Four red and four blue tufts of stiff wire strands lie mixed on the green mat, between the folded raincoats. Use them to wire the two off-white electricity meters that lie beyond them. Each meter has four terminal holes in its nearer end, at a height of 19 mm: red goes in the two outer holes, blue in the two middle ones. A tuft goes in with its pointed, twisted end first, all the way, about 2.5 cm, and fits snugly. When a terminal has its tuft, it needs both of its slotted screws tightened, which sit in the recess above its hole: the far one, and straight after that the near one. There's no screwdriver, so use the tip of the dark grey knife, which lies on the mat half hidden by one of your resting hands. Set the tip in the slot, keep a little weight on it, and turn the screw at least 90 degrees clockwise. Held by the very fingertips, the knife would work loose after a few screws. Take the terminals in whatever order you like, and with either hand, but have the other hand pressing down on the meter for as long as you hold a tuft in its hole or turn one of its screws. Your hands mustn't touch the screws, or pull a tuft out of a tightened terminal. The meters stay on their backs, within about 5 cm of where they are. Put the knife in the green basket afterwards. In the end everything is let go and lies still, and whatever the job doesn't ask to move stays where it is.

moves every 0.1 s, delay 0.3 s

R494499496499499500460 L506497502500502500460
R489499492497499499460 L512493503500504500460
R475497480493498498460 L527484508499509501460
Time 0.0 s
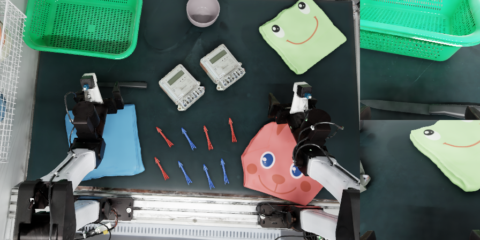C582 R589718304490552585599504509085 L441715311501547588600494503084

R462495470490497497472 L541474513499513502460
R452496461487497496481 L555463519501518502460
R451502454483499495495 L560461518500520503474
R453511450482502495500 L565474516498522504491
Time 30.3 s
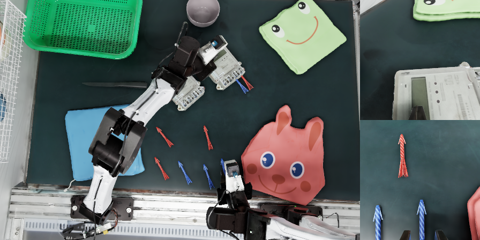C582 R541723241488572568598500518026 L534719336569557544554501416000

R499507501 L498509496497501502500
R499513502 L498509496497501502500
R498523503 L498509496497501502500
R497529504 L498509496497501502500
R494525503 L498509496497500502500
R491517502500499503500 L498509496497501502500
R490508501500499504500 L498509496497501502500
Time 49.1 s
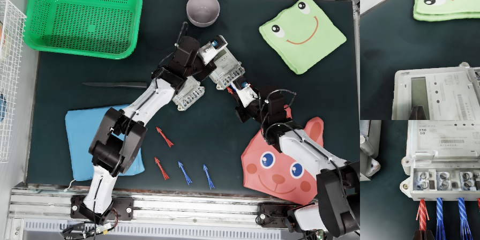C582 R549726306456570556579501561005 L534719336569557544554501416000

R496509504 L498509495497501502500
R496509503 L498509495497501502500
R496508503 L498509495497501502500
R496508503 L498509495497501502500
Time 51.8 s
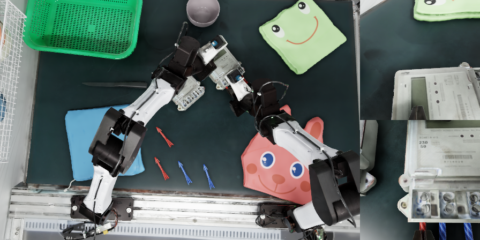C582 R546728310457572555580502560005 L534719336569557544554501416000

R496500505 L498508495497501502500
R498500502500500500514 L498508495497501502500
R499500501501500500511 L498508495497501502500
R499500501501500500508 L498509495497501502500
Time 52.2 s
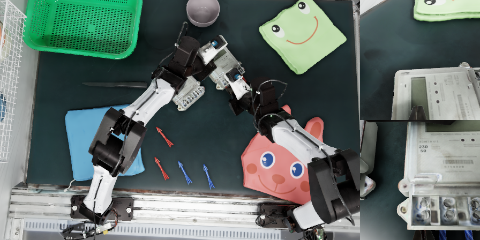C582 R545728311457572554580502561006 L534719336569557545554501416000

R500503498 L498509495497501502500
R500503498 L498508495497501502500
R499503498 L498508495497501502500
R500498497 L498509495497501502500
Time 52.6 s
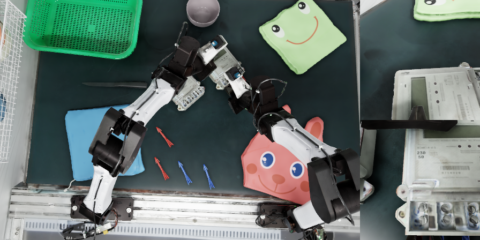C582 R545728312458571556580501560016 L534719336569557545554501416000

R500494497 L499509495497501502500
R495486491499499500511 L499503495497501502500
R489480486499499500511 L498497495497501502500
R473479473499500500506 L499483495497501502500
R461481464 L498470495497501502500
R451490454499501499500 L499465496
R451500450497502499500 L499460497
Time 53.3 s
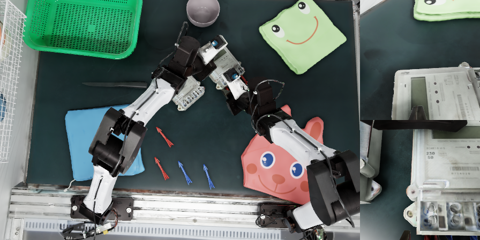C582 R538724308456571555579501562026 L534719335568559543554500416000

R454503452497504498500 L500460499
R456501456498506499500 L500460501504500497500
R456500458499507499500 L501460504506500496500
R455500460499507498500 L502460505507500496500
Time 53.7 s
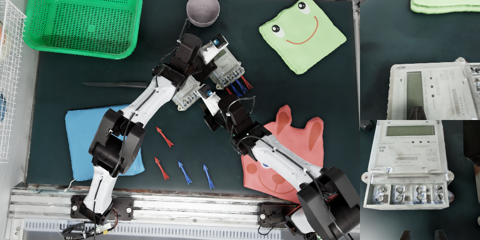C582 R519723293453572551575501566026 L533719333566564539553497416000

R456501464499507498500 L502460506507500496500
R458504465499507497500 L502460506507500496500
R473507474499508496500 L503460507508500495500
R485507483499508496500 L504462510509500494500
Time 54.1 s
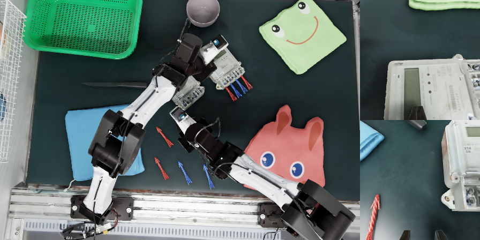C582 R498722277451571551574502568026 L533719333565565538553496416000

R501506496499508496500 L506462512510500493500
R508504503499507496500 L506464513510500493500
R511503505499505496500 L506470512510500494500
R510503505499504496500 L506478511508500495500
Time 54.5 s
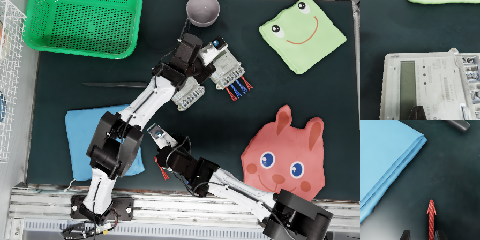C582 R487723268453571552575502566026 L532717331565567537553495416000

R510503505500503496500 L504487509506500496500
R509503505500503496500 L503493507504500498500
R507503503500502497500 L502496505
R505502503 L501498503
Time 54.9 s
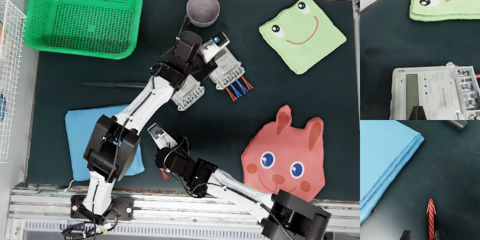C582 R488723269454572552577502564026 L533711333567562541553498415000

R504501502 L500499502
R502500502
hold
L500502500
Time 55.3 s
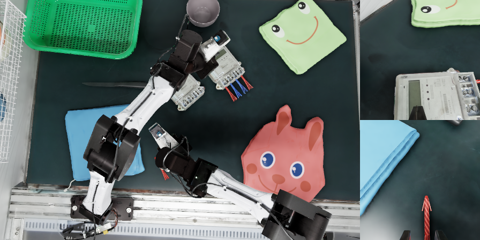C582 R489724269457573553578500563026 L533710334568560542553499415000

L500503500
L499503500
L499504499
L499504499
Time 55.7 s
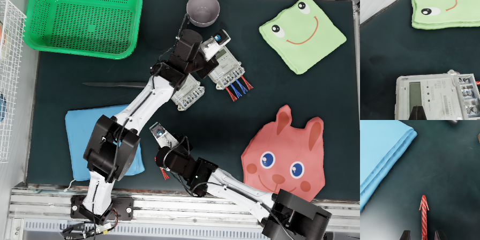C582 R490724269457573553578500563026 L534709334568560542553499415000

L500504499
R499505502 L492504495
R498511505 L485504492
R497520507500499500500 L469505482
R496528507 L455501476
R495524504 L446493475
R494517500501497502500 L447487477504501497500
R494507499501496502500 L450488476504502497500
R496505497500496501500 L451494472503503497500
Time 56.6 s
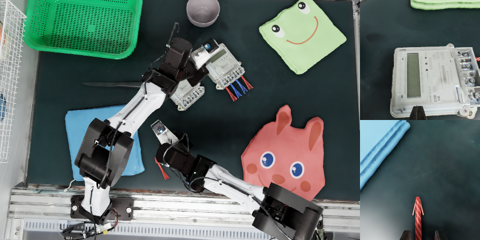C582 R490732272460574554579499561026 L519713326565564541555497417000

R499506496499497500500 L458500473503503498500
R500507496499497500500 L464504476502503498500
R500507496 L480509484502504498500
R501507496 L491514489502504498500
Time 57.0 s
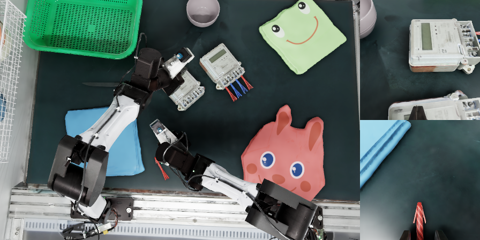C582 R489732273458573554579500562026 L503712319565562543557497418000

R502507495499498499474 L498517493502504499500
R503506496499498498474 L501520494501503499500
R502497498500499499491 L500522495
R502491498 L499526494
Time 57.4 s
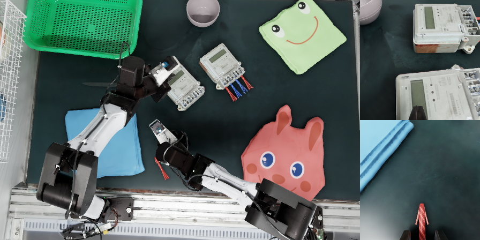C582 R488733272456572553578501563010 L498714316567561544555499417000

R508479499 L499527493497502500500
R514468501 L499525493497502500500
R534467508 L499522493497502500500
R548469515501499501496 L498521492497502500500
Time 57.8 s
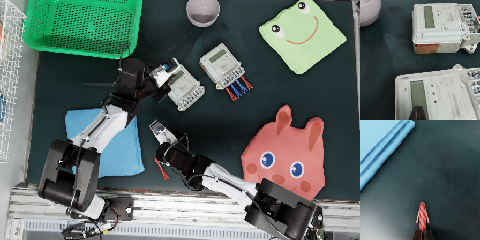C582 R489732272457573553577500564005 L498717317567559545555501416000

R562480518 L498519492497501500500
R563486519501497501496 L498518491496501501500
R559485518502496503496 L498517491496501501500
R555481519504494505496 L497517492496501501500
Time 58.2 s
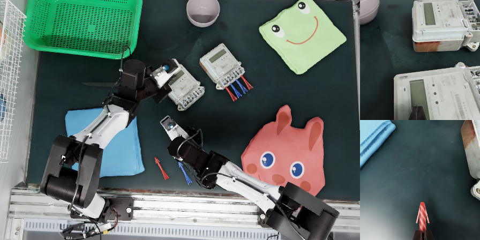C582 R504727276459575553578499562005 L499718317568558545555501416000

R548481519505494505496 L498517491496501501500
R543483520505493505496 L498517491496501501500
R521490519505492504496 L498515492496501501500
R505497519504492504496 L498512494496501501500
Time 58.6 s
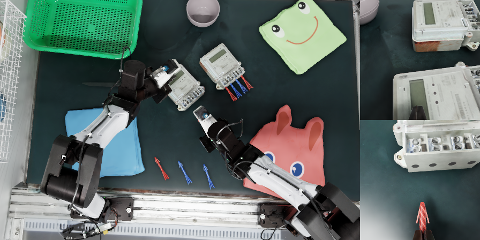C582 R530727284460575552580500561005 L498719317568558545554501416000

R488499518504493504496 L498512494496501501500
R482502519503494503496 L498512494496500501500
R482494523504497503496 L497511494496500502500
R484487526505498504496 L497511494496499502500
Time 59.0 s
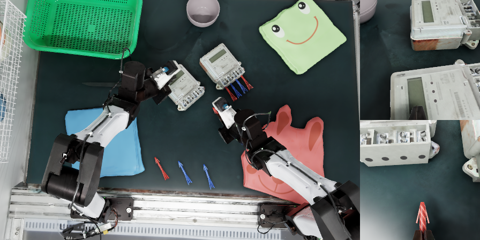C582 R535730288457575550577501564005 L499719317569557544553501415000

R487485522504499504496 L497511494495499502500
R490488517503499503496 L497511494495499502500
R492490511502499502496 L497510495495499502500
R494491507502499502496 L498510495496499502500
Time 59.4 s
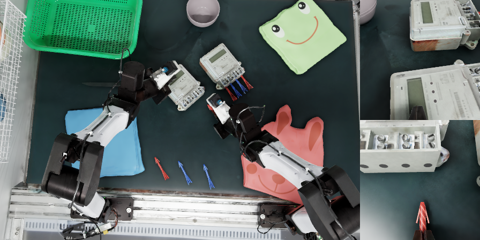C582 R532731293456574551576501565005 L499719317569557544553501415000

R495491506 L498510495496499502500
R495491505 L497509495496499502500
R495491505 L497509496496499502500
R495491506 L497509495496499501500
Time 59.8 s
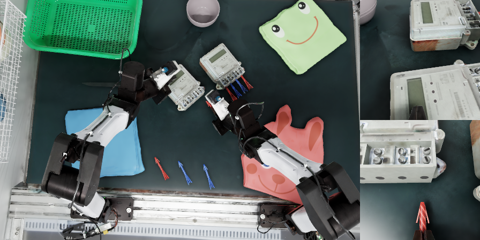C582 R531730295455573551575501566005 L499719317569557544553501415000

R496491505 L498509495496500501500
R497493504 L498509495496500501500
R499497501 L498509495496500502500
L498509495496499502500
L498509495496499502500
L497509495496499502500
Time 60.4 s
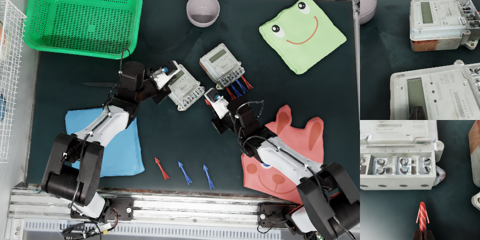C582 R530729296454572552575501566005 L499719317569557544553501415000

L497509495496499502500
L497509495496499501500
R499498502 L497509495496500501500
R498498503 L497509495496500502500
R497498506 L498509495496500502500
R496500507 L498509495496499502500
R496503507 L498509495496499502500
R496507506 L498509495496499502500
R498509503 L497509495496499501500
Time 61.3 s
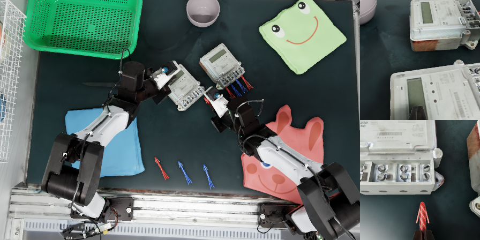C582 R529726298453570553575500566005 L499719317569557544553501415000

R498509502497501499496 L497509495496499501500
R497508502 L497509495496499502500
R496508503 L498509495496500502500
R496507504 L498509495496500502500
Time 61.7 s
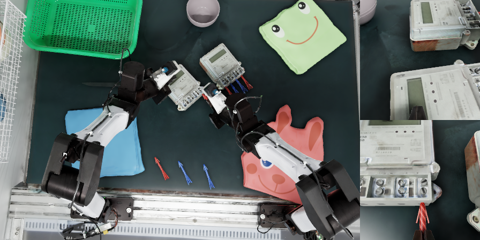C582 R528726300453571553575500566005 L499719317569557544553501415000

R496506504 L497509495496500502500
R496504504 L498509495496499502500
R496503504 L498509495496500502500
R496502504 L498509495496500502500
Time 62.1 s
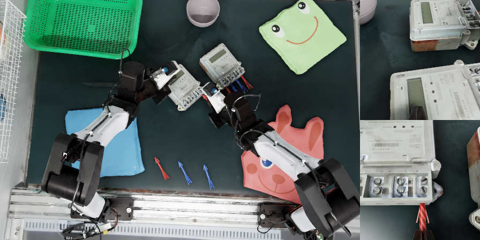C582 R528728300454572551575501566005 L499719317569557544553501415000

R496502503 L497509495496499502500
R497501502 L498509495496499502500
L498509495496500502500
L497509495496499502500
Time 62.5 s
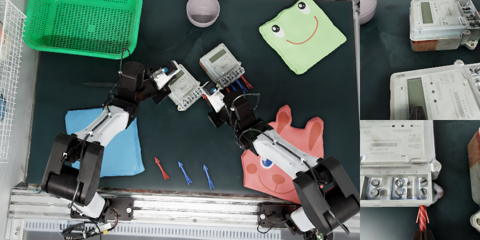C582 R527728301454572551575501566005 L499719317569557544553501415000

L497509496496499501500
L497509495496499502500
L497509495496500502500
L498509495496500502500
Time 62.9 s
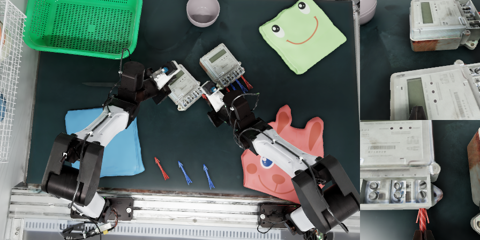C582 R527728301454572552576502565005 L499719317569557544553501415000

L498509495496500502500
R498500502 L498509495496500502500
R496500504 L498509495496499502500
R492500507 L498509495496499502500
R490500510 L498509495496500502500
R491500510 L497509496496499502500
R492500507 L497509495496499501500
R496500503 L497509495496500501500
